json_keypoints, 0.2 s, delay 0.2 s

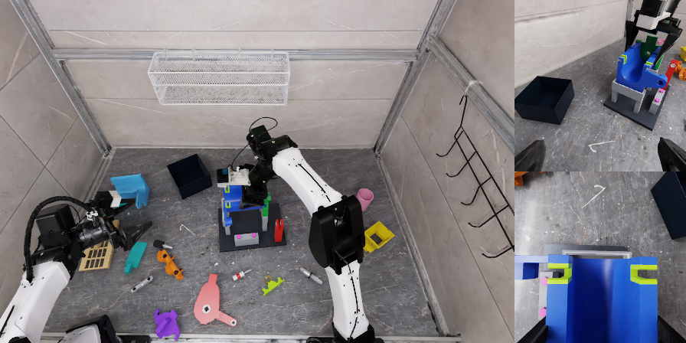R 387 -26 169, 2 50 -87, 99 13 10, 78. L 288 247 217, 65 -72 -24, -74 -67 0, 94. Camera -115 -77 873, 65 1 -76, 1 -100 0
{"right": {"points": [384.6, -85.6, 273.2, 339.1, -32.4, 164.2, 435.4, -19.7, 173.9]}, "left": {"points": [209.7, 333.7, 246.3, 245.5, 209.1, 217.4, 329.9, 285.5, 217.0]}}

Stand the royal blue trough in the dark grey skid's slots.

{"right": {"points": [382.6, -87.5, 280.9, 358.9, -30.0, 174.5, 414.6, -22.8, 181.0]}, "left": {"points": [209.7, 333.8, 246.3, 245.4, 209.1, 217.5, 329.9, 285.4, 217.0]}}
